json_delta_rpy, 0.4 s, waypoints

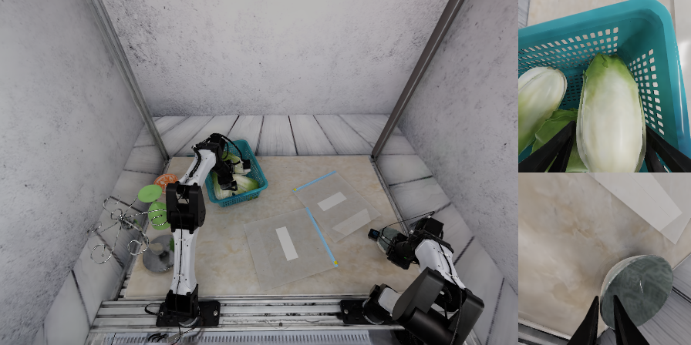R 186 -420 60, 33 -5 -94, 78 -55 30, 21. L 491 181 110, 16 -37 -91, -98 -19 -9, 77. Camera -134 73 878, 66 -1 -75, -1 -100 0

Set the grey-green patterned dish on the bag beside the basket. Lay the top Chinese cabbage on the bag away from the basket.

{"right": {"position": {"x": -2.4, "y": 2.1, "z": -4.6}, "rotation": {"roll": 0.0, "pitch": 0.5, "yaw": -1.0}, "grip": 0.00}, "left": {"position": {"x": 1.2, "y": -3.3, "z": -5.0}, "rotation": {"roll": 0.5, "pitch": -0.5, "yaw": 0.0}, "grip": 0.15}}
